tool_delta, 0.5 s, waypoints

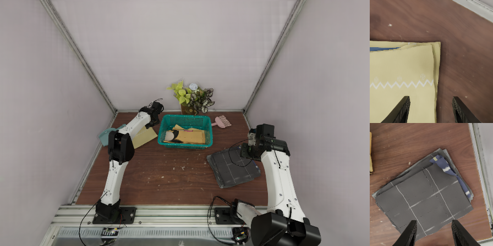R 319 619 306, 9 93 35, 97 0 -26, 45. L -269 722 605, -36 84 42, 82 7 57, 53. Camera 798, -1 76 65, 100 1 0

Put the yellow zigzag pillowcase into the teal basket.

R500500500500500500501 L504497497499500499501
